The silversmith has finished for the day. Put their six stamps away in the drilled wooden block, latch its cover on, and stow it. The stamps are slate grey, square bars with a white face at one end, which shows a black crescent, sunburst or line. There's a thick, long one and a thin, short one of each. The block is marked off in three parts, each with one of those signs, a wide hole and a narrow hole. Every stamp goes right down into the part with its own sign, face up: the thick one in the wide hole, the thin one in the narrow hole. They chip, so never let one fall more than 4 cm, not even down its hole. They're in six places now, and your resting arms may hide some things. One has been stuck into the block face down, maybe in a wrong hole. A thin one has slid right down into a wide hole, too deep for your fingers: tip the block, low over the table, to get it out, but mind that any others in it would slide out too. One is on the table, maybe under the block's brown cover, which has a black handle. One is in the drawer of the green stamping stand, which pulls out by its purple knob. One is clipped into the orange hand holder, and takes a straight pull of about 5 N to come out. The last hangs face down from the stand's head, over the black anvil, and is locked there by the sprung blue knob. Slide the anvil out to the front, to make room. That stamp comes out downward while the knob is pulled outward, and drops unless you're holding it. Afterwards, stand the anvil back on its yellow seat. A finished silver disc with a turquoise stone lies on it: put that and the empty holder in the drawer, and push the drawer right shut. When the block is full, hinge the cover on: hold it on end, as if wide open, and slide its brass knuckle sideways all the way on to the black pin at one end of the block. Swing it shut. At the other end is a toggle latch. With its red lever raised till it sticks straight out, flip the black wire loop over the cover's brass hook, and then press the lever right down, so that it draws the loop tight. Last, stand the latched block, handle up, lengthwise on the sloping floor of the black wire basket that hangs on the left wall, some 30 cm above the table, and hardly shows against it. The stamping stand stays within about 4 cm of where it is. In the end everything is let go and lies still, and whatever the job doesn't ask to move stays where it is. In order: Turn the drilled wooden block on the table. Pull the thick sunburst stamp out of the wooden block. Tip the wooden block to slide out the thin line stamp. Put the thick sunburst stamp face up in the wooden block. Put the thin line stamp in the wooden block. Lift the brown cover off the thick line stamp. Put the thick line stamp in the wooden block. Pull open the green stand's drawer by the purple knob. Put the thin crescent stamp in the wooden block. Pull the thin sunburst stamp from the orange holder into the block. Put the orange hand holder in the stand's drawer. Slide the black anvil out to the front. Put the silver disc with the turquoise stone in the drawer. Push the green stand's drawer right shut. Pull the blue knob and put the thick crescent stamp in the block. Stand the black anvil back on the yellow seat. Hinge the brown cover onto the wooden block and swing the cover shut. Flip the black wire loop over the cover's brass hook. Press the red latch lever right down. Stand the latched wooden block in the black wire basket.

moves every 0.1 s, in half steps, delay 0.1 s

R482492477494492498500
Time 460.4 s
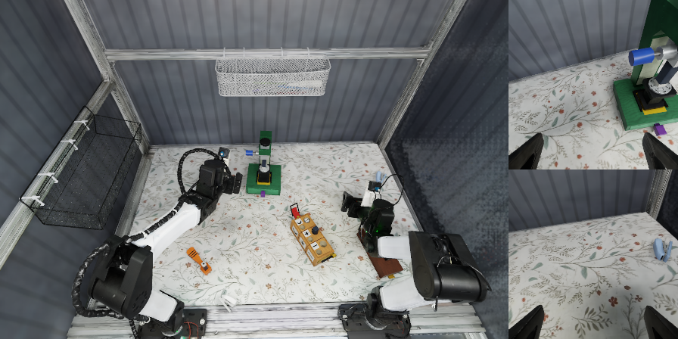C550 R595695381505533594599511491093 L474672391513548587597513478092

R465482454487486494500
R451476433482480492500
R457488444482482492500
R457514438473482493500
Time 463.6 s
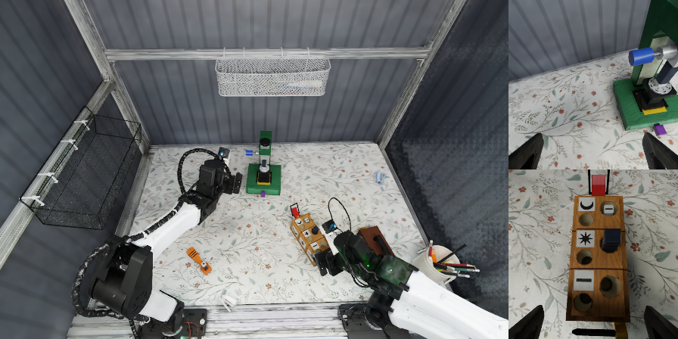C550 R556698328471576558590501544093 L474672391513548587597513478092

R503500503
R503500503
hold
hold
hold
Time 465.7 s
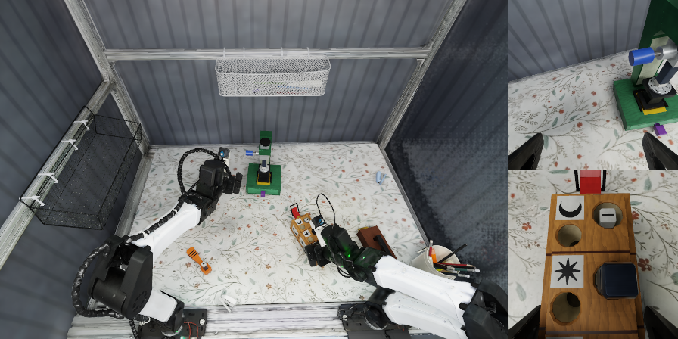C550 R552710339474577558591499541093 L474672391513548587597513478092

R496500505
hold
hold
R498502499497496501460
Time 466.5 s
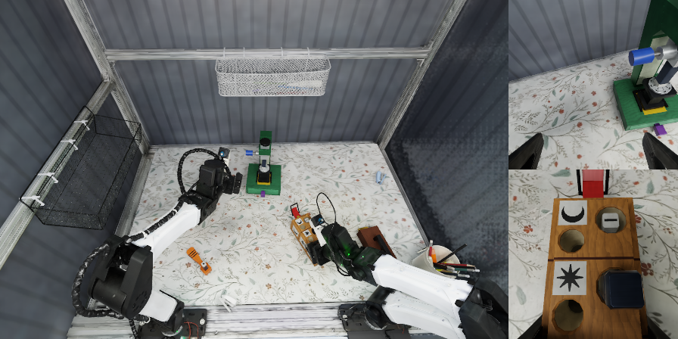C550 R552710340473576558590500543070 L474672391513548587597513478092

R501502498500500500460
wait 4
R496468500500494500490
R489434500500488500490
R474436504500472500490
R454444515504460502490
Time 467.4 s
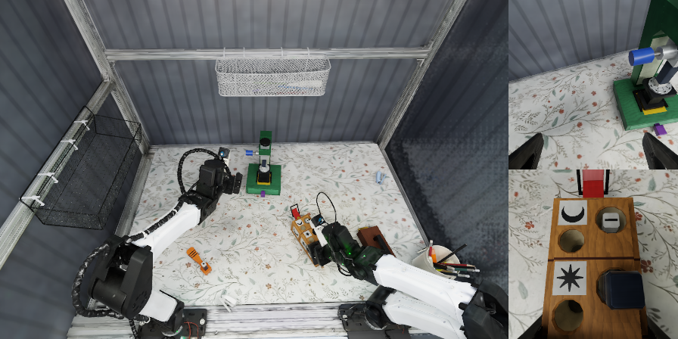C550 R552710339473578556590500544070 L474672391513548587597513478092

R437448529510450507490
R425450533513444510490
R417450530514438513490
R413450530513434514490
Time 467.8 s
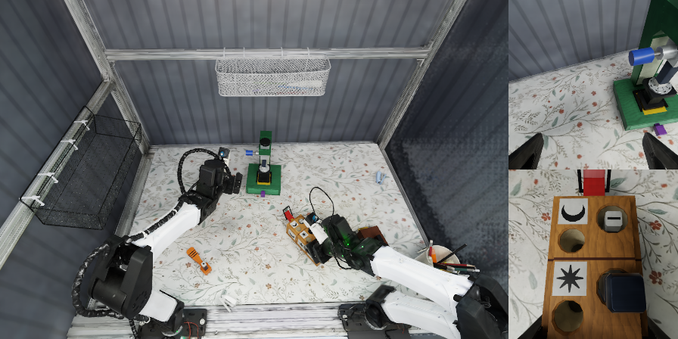C550 R549709339466582546580499561070 L474672391513548587597513478092

R411448529515432515490
R410448531514432517490
R409448528515432520490
R408450526513432521490
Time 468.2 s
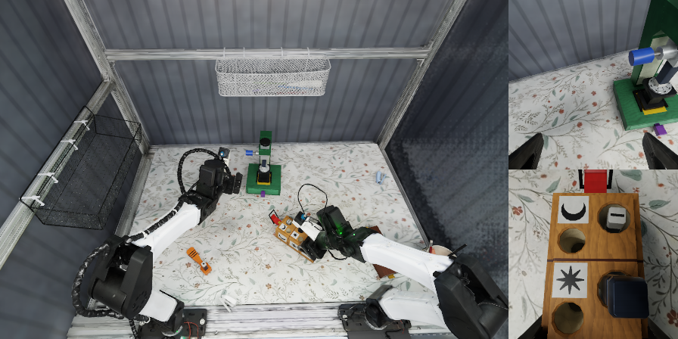C550 R543710340457583535563500578070 L474672391513548587597513478092

R409450524513434521490
R412450523513434521490
R429448517513450521490
R446460514511466520490
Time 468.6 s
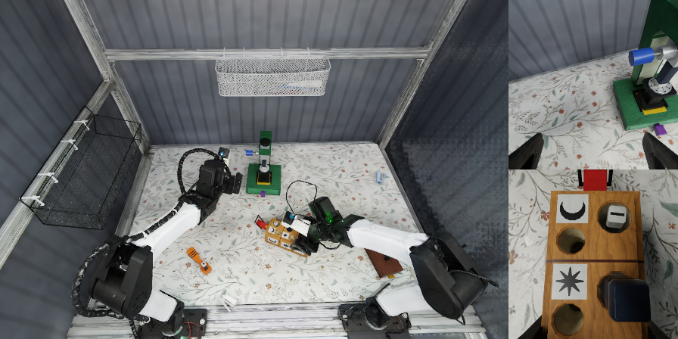C550 R534710343447583520537501593070 L474672391513548587597513478092

R458468510511478520490
R461474514508484521490
R461480516508486521490
R462484516506488520490
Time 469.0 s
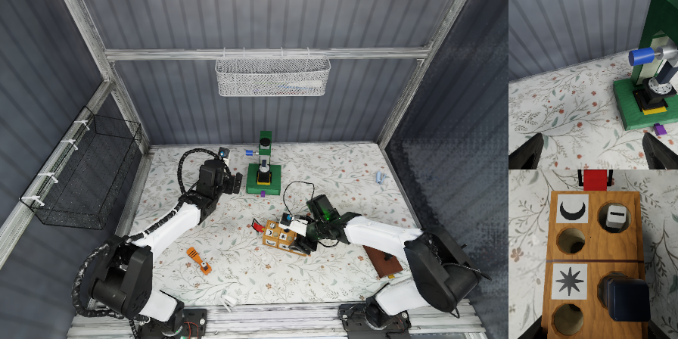C550 R532711343445582517529500596070 L474672391513548587597513478092

R466490514507490518490
R469496511505492518490
R473502508504492515490
R473502506503492514490
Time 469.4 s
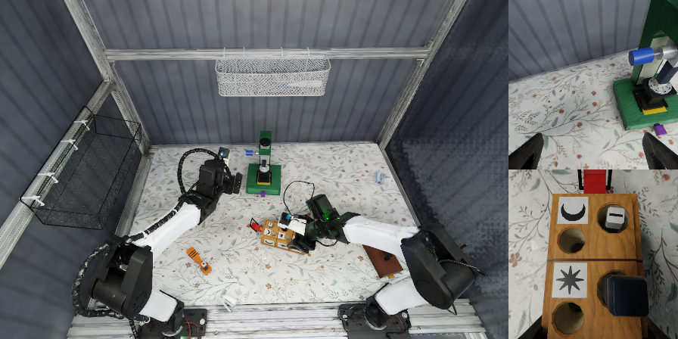C550 R531711344442580517528499596070 L474672391513548587597513478092

R476502505503492512490
R479502504502494510490
R481502503500494509490
R483502504501494507490
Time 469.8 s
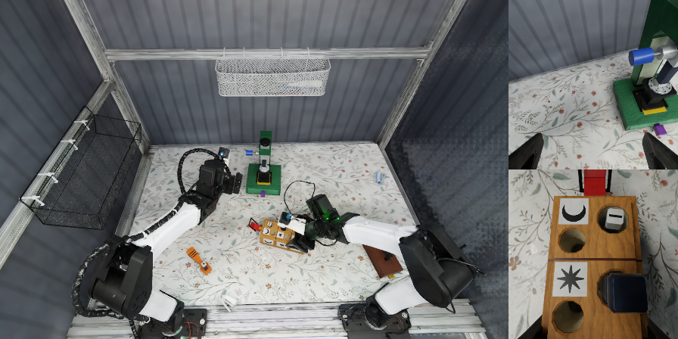C550 R530711344441579517527499596070 L474672391513548587597513478092

R483502504501494507490
R481502503501494507490
R483504504501494507490
R483502504501494507490
R483502504501494507490
R483502504501494507490
R483502504501494507490
R483502504501494507490
R483502504501494507490
R490502502500496504490 L523506482488500502492
R496502500499498502490 L545512463478500501492
R500500500500500500490 L558514451471500503495
R498500499500500500524 L565510445469498502491
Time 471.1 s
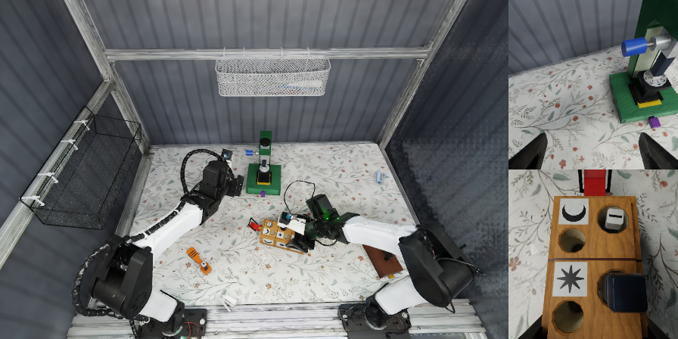C550 R530711344440578517527499596070 L478673387514553584596512476085

R498500499500498500524 L558518442463494504491
R498500499500498500521 L548524445463492506495
R499498497 L548526440463492506491
R499496497 L547528437460492507491
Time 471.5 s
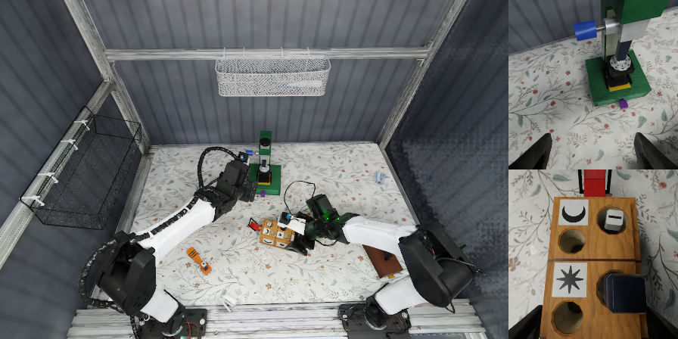C550 R530711344440578518527499596092 L490674380515565574596509472074

R499494497 L544524438462492507495
R514478493 L545522437462492507491
R526462490497500503500 L545524432462492507492
R532452488 L541522435464492508495
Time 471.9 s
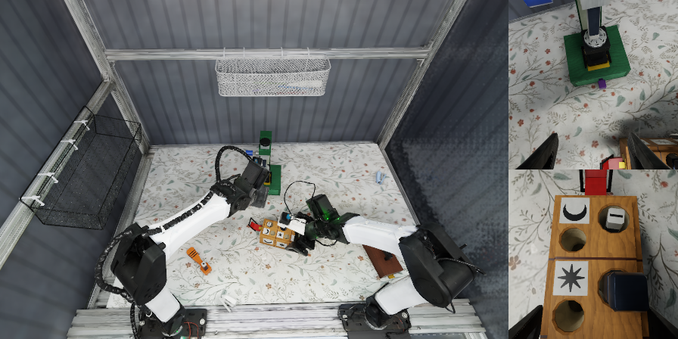C550 R530710344440578518527499596092 L500677371514578561596505471062

R530460487500500515500 L545524432462494507491
R524478480499498523500 L548522429459494509491
R520492478496498529500 L547522431460494507495
R512494481499496532500 L549522427460496507491
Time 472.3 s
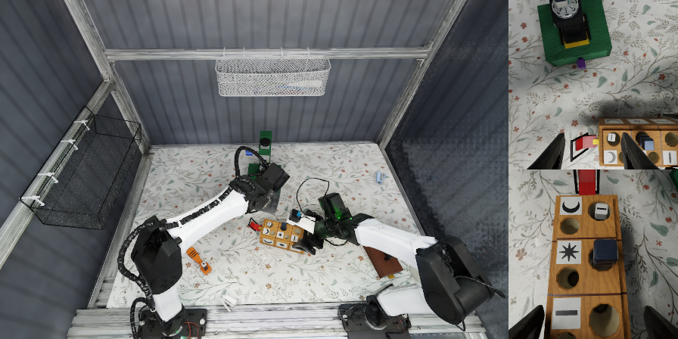C550 R537706343437575520530500595092 L510680363511587548596503472051

R504488491506494537500 L547524422457496508492
R501482494509494539500 L543522425459496509500
R502484496512494538500 L538532433464496508494
R501484498515492537500 L527540442467496510494
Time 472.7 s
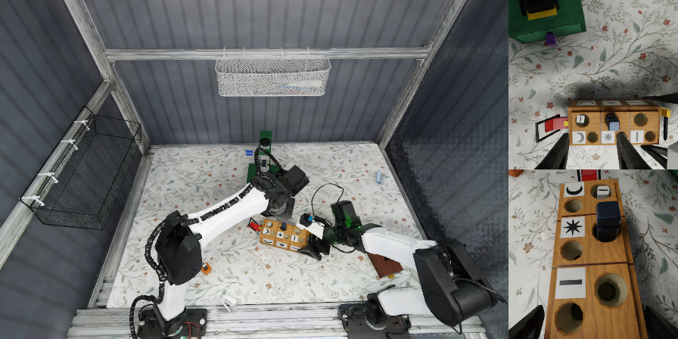C550 R540709341428566520532506595092 L520683355511594533596499471042

R500486500515492535500 L518544453472496510500
R496488500513492530500 L516536463477496508500
R501490498514492532500 L507520473485498504500
R505488498518492534500 L502506481490498502500
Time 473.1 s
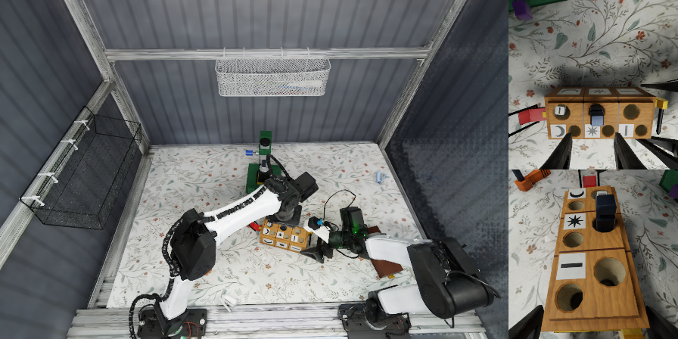C550 R542710341420556523531506595092 L524689350508597523596499473038

R508488497518492534500 L499498487495500502500
R498480499515492526500 L497498488494500504500
R497476501517490525500 L497498488
R500478500518492523500 L496498489
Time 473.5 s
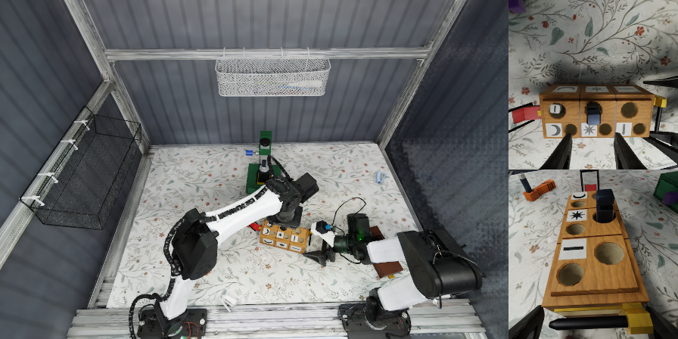C550 R544712340414543525531505595092 L525690349508598520596497473038

R506488496516492524500 L498500490
R508490492516492524500 L497504492
R505484498515492522500 L498504495
R500482500513492514500
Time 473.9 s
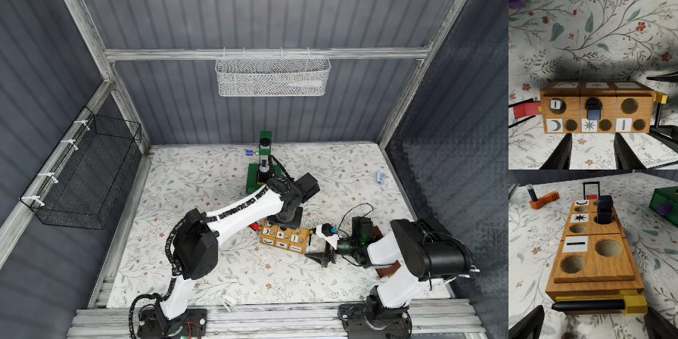C550 R546712339410535527530504595092 L525689348507598519596498473038

R496480500510492511500
R494484498508494508500
R495490496502494505500
R497494497500496504500
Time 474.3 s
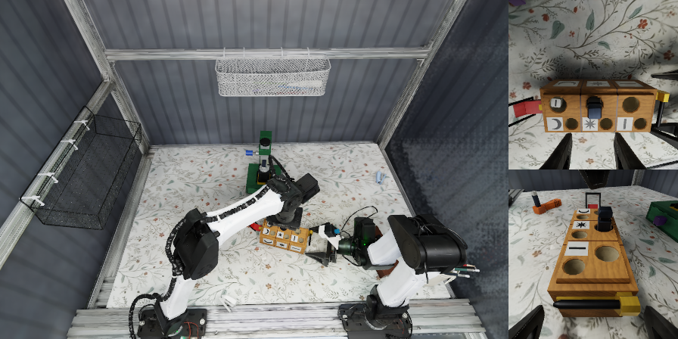C550 R546711340408529527528499596092 L524690348506598518596499473038

R497496497
hold
hold
hold
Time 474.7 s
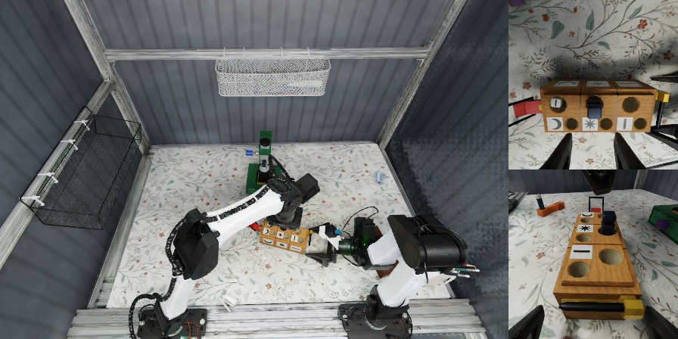C550 R546710339407527526526499596092 L524690348506598518596499473038

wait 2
L501516507
L502530512501502503500
L502542516
L498546514499502506500
